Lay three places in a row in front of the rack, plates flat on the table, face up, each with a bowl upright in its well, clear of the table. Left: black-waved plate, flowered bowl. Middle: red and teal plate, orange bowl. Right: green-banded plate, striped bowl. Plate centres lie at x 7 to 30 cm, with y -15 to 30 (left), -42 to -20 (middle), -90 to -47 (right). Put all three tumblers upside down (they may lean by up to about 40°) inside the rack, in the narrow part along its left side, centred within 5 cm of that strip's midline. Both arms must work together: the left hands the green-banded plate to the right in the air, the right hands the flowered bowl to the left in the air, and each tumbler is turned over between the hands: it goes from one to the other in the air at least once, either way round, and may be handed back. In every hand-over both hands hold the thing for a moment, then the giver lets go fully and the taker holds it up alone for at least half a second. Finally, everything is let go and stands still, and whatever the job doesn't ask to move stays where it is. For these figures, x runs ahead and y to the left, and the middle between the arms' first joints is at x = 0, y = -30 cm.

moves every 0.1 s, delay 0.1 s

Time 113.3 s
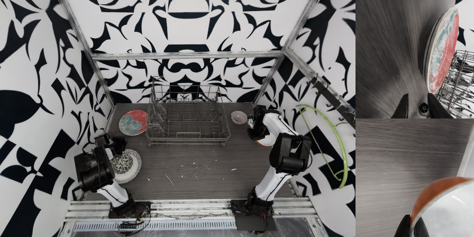C551 R619700372525597504596475511004 L415710377522560577514420558023

L499486511508500501500
L500488509506500502500
L500490508505500502500
L500492506504500502500
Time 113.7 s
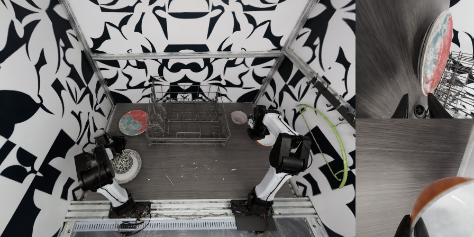C551 R619700372525597504596475511004 L415708379522557580512418555023

L500494505503500501500
L499495503
L499497501
hold
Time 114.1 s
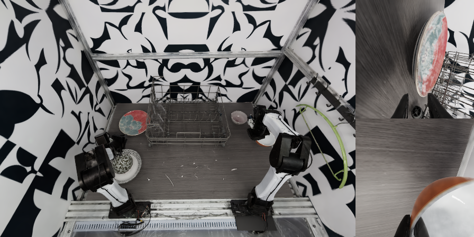C551 R619700372525597504596475511004 L415707380521554581513416553023

hold
L498503510501500501500
L496506519502499502500
L497510523
L497511523
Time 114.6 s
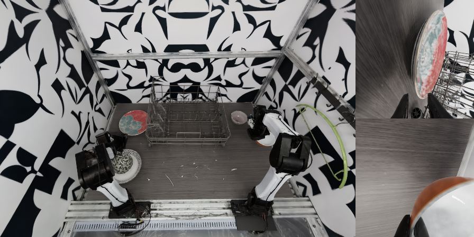C551 R619700372525597504596475511004 L416708383522554581514416552023

L498510521500499501500
L499510519
L499509513
L498507507
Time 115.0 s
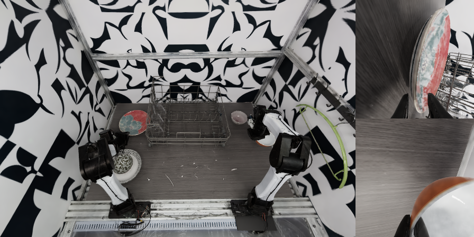C551 R619700372525597504596475511004 L417711388522554581514416552023

L495503505
L495502504
L495503504500499501494
L496503503500499501494
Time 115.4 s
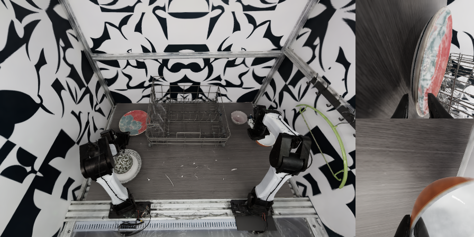C551 R619700372525597504596475511004 L417712389522554581514416552022

L497502502500499500488
L498501501500499500491
L499500501500500500492
hold
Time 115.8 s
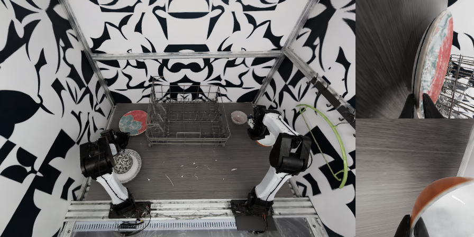C551 R619700372525597504596475511004 L416713390521554582514416552008

L500500501500500500493
L500501501500500500495
L502502500499501499500
L504503498498501498500
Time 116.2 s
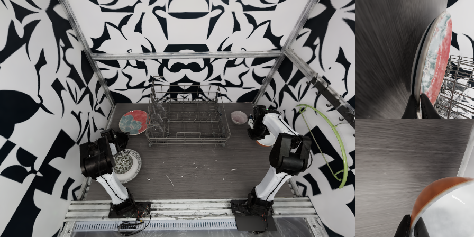C551 R619700372525597504596475511004 L416712390521554582513416552004

L503488497501501497496
L503473495504501497496
L501460495507501497496
L502449495509501498496
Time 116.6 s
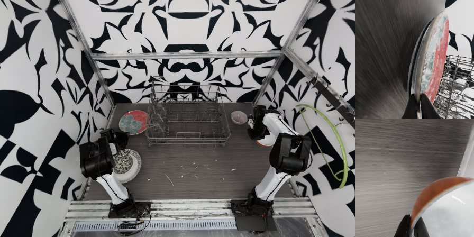C551 R619700372525597504596475511004 L416711390521553582513415552004

L501456497510502499497
L502459502512502500497
L503464504512503501497
L504467505511504501497
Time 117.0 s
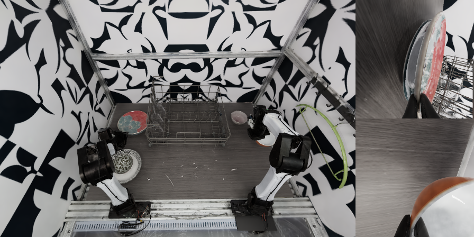C551 R619700372525597504596475511004 L416707388521554582510416553003

L504467505512504501497
L503465506512504501497
L503466507512504502497
L501472507511503502497
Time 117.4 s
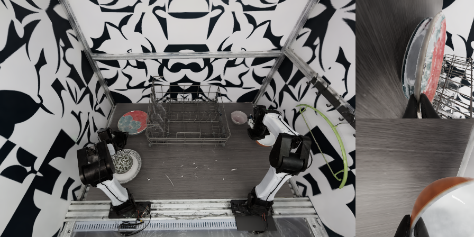C551 R619700372525597504596475511004 L416705388522553582509415552003

L500482506508502502497
L499492504504501501497
L499499502
L498501501
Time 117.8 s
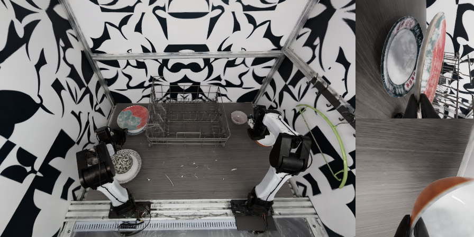C551 R619700372525597504596475511004 L417699389524546586512411544003

L498501501
L498501501
L499501501
hold
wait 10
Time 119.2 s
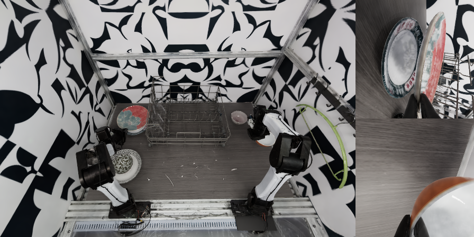C551 R619700372525597504596475511004 L416699389523546586512411545003

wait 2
L493493495495489498497
L487486489489479495497
L487457486491473496497
L491430486496472499497
L499412486501476501497
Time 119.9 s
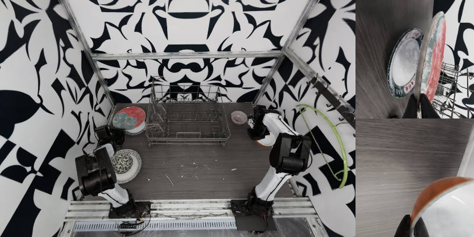C551 R619700372525597504596475511004 L413693386509552585501415553003

L503408483503479502497
L512418474501485501497
L520430467498491500497
L534445456497502499497
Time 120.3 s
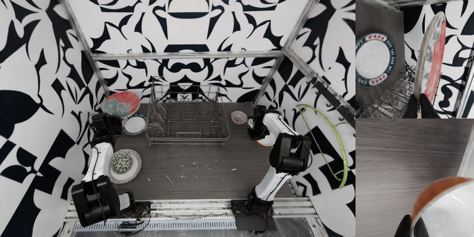C551 R619700372525597504596475511004 L417660384494544590497410543003

L544452449497512500497
L554468439498522501497
L562478433499531502497
L567495429499538502497
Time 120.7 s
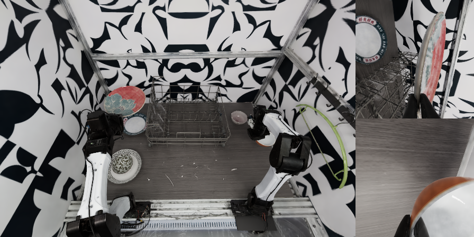C551 R619700372525597504596475511004 L430642369505541591501409541003

L569507428498543502497
L567521430497544502497
L564533432495544501497
L560540437494542501497
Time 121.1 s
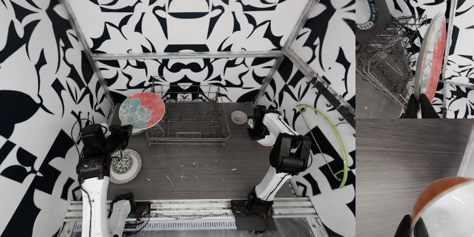C551 R619700372525597504596475511004 L449638348537538585519407533003

L558540440494541500497
L557538446497540500497
L559537448499542500497
L561540452502544500497
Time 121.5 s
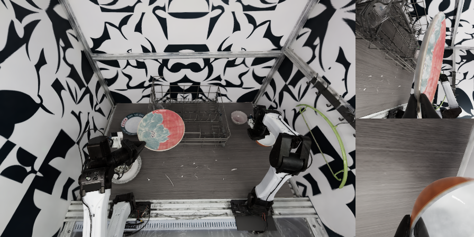C551 R619700372525597504596475511004 L465646332564540566533409524003

L562542455505544500497
L558553465505542499497
L553559475506539499497
L539567493503530499497
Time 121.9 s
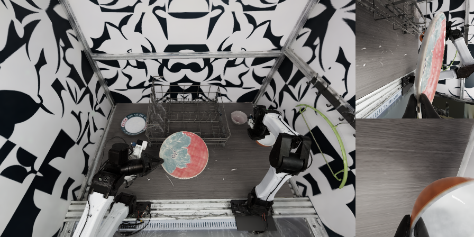C551 R619700372525597504596475511004 L485661318586540531541409504003

L530573506500523499497
L522570511499518498497
L518562509500516497497
L515550504499515496497
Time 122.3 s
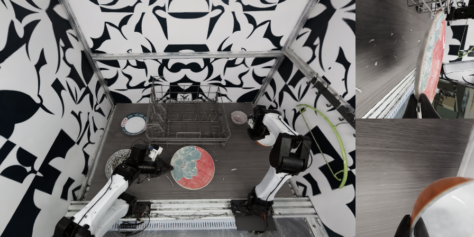C551 R619700372525597504596475511004 L493688322588547511547412503003

L514542499499514494497
L512534495498513493497
L510530491498511493497
L507526485496510494497
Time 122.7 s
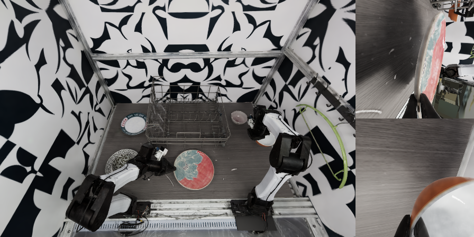C551 R619700372525597504596475511004 L497703327587549504549413502003

L504526480495509494497
L502523479495508495497
L501520479496507495497
L501515483497505496497
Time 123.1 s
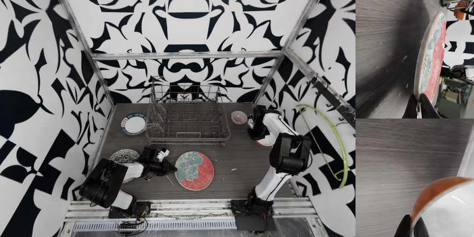C551 R619700372525597504596475511004 L498711328587548503548412500003

L500514485498504497497
L500511483497504498497
L499510481495504498497
L498509479493504499497
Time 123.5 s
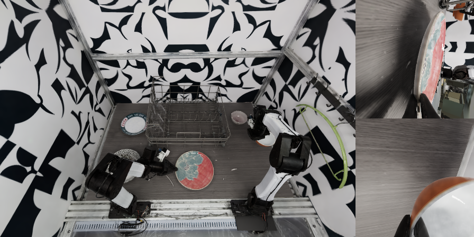C551 R619700372525597504596475511004 L498713330588546505547412495003

L497510477492504499497
L497511476491504500497
L497511476490504500497
L497509478491504500497
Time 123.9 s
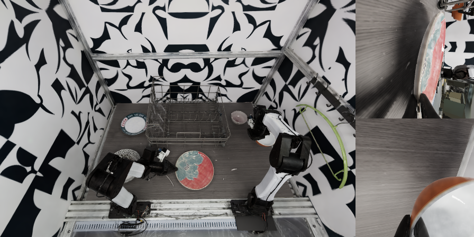C551 R619700372525597504596475511004 L498714330589546506546412495003

L499504483493504499497
L499503488495503500497
L499502491496502500497
L499502495
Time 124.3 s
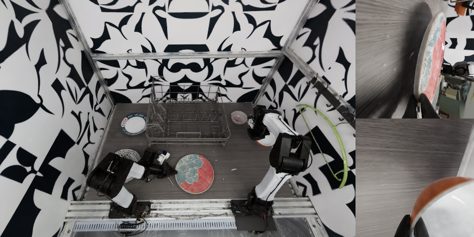C551 R619700372525597504596475511004 L498715326589546501546411498003

L499502497
L499502498
hold
hold
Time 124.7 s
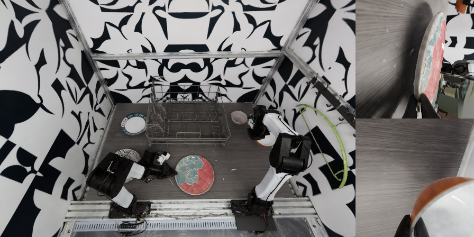C551 R619700372525597504596475511004 L498715325589545499545411499003

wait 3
R490491486500498502497 L498503499498499502514
R480482473499497503497 L497505497497499503506
R467467458501495503497 L494508495495498505510
R457453453504493503497 L492513496495496508500
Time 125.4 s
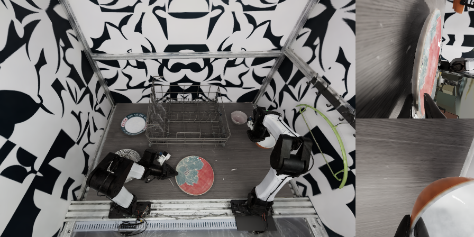C551 R617699367524597503596476513004 L498714324590543497543410499012

R450450450505492502497 L489516487493499509507
R449455448504493502497 L487517479492502510500
R446467448502493502497 L479507482493502508500
R445475448501492501497 L472498489496500507500
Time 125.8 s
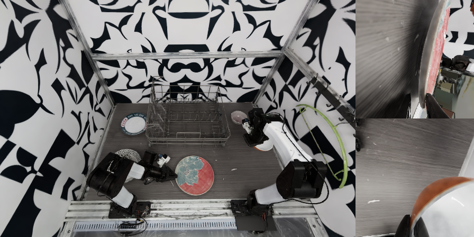C551 R600683354522597514594475523004 L497716319589545492545411503018

R443486452500491501497 L466491500496495507500
R444493456499491500497 L465488506496492507500
R445504461498491499497 L464486502495488508500
R445511464497491498497 L463485495495484509500
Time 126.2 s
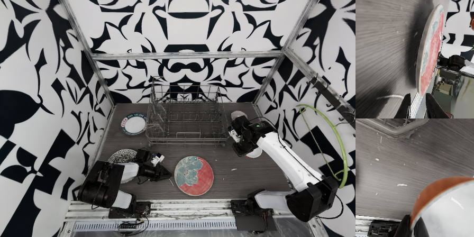C551 R579678340517597518589477539004 L488711321589545497545411506018

R443516467497490497497 L463484488495481509500
R439519470497489497497 L464487484494480509500
R436522473498488496497 L458488492495474510500
R433522476499488498497 L453487503497470511500
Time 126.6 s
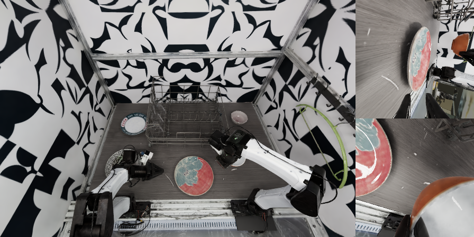C551 R558684328516597516578477558004 L478701323588545518544411509018

R428520480501487500497 L442485524496465511500
R425517483502487502497 L435483541494464510500
R424516485503488503497 L436486554489468508500
R426516486502488503497 L440491559486473506500
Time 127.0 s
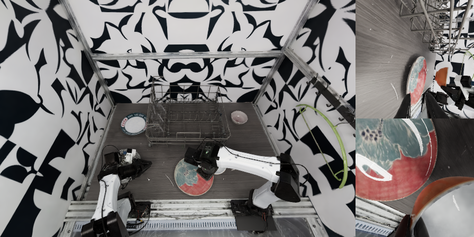C551 R536692319518597517564475572004 L461692332574547549542412522018

R438513490502491504497 L446497564484477505500
R449510493502494504497 L447499570485479505500
R470504496502497503497 L444501578488478506505
R484500499502500502497 L442501583490477506505
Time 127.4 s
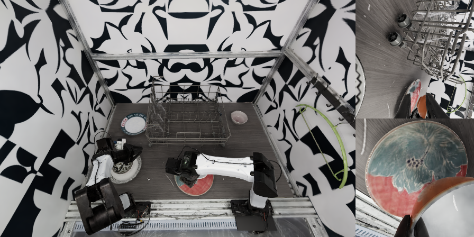C551 R517697315514597520556476579004 L447690352566552554534415540019

R493498500 L437507585494473507505
R496498501 L433510584498471508500
R496498501 L436520567502469509500
R496498501 L437526554504467510500
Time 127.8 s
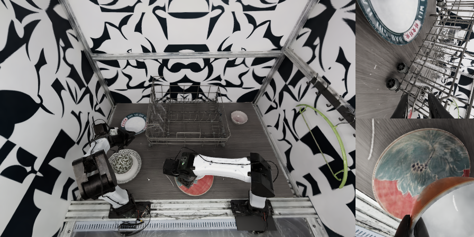C551 R515697315513597520556476579004 L432692377555555563526417550024

R496498501 L444528534507468510500
R498499501 L450530520509469510500
L460535505506473508500
R502500501 L467536498503477506500
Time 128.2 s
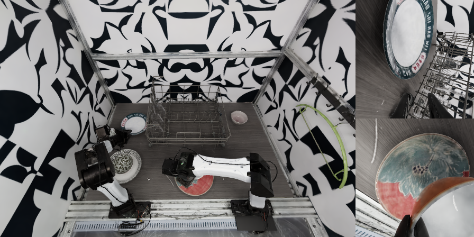C551 R514697315512597521557476579004 L423702384539553575518415550024

R502500500 L471522501502482506500
L473509505502486506500
L475500507502488506500
L478504504499489505500
